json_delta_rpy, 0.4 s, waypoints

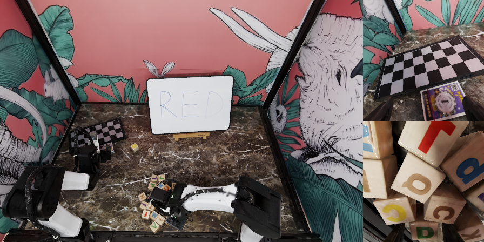R 85 -54 28, 0 -1 -100, 89 -46 0, 46. L 380 351 85, 87 31 -40, 23 -95 -23, 93. Camera -120 -50 893, 64 -1 -77, 1 -100 2

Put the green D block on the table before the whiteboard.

{"right": {"position": {"x": 2.7, "y": 3.7, "z": 3.3}, "rotation": {"roll": 0.0, "pitch": 0.0, "yaw": 0.6}, "grip": 0.49}}
